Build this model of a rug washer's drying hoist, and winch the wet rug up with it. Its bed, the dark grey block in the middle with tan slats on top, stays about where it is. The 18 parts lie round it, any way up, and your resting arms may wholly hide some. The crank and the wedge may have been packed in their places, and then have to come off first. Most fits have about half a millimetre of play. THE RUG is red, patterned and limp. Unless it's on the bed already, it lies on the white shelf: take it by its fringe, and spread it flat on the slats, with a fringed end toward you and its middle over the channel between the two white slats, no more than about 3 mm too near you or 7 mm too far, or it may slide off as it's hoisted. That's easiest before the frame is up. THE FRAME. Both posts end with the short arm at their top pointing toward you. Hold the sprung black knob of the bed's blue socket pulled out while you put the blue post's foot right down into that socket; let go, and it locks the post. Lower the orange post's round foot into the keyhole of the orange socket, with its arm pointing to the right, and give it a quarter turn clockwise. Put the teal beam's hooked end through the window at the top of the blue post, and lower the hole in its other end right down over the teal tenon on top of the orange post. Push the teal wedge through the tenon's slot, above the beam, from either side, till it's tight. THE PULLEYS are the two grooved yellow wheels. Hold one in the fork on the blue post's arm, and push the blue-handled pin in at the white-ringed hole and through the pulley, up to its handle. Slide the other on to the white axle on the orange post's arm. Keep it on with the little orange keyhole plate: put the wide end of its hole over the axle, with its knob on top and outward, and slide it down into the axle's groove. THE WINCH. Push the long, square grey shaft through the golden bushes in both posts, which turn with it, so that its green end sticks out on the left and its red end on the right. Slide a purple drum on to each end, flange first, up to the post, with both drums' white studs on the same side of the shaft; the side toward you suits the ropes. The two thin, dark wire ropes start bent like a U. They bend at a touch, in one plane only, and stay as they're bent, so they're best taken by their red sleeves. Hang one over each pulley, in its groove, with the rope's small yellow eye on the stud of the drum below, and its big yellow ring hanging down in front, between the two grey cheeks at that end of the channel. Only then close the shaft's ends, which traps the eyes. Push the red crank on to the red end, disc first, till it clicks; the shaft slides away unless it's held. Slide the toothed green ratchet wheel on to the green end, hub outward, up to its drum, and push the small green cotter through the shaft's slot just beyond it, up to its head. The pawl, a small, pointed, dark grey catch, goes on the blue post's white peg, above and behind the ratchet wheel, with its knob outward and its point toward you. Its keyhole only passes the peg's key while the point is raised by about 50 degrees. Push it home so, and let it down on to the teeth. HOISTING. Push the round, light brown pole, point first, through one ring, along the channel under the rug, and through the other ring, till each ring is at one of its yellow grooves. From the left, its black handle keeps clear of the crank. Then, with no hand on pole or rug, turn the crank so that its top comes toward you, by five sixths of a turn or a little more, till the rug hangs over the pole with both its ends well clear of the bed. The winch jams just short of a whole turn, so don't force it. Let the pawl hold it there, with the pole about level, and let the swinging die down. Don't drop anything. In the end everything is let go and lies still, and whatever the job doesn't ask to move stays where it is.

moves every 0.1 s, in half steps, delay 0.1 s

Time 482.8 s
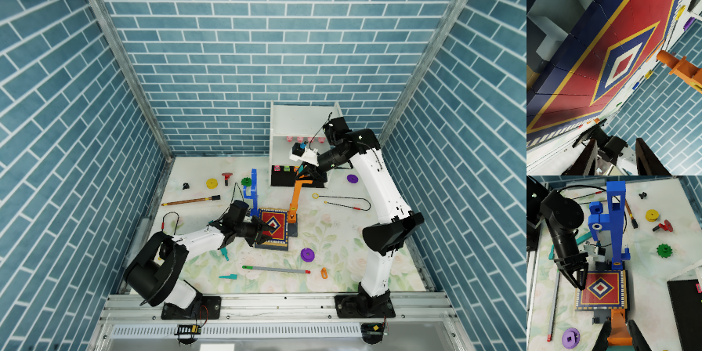C550 R531642368430572505508501600016 L517695340585552513534429562036

R502494500
R502494498
R502494498
R502496500
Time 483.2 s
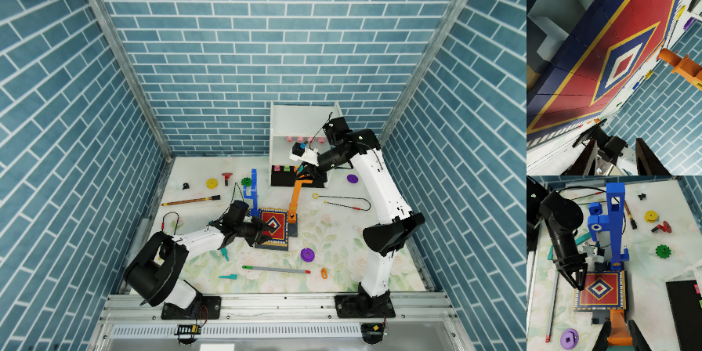C550 R531642368430571506508500600016 L516695340585552513534429562036

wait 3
R500506502
R500512502500502498490
R502518502
R502514502
